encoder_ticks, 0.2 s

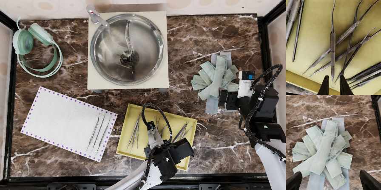R joints -5 89 54 -16 -3 -5, 401 -331 115, 63 0 -78, 1 -100 1, 94. L joints -65 119 87 -57 -6 -82, 180 -42 43, 10 3 -99, 29 -96 0, 16. Camera 282 2 885, 13 1 -99, -1 -100 -2
1991,3056,2658,1869,2009,1992,94,1310,3403,3033,1402,1983,1114,16

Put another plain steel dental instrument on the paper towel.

1991,3056,2658,1869,2009,1992,94,1312,3402,3018,1413,1984,1116,16
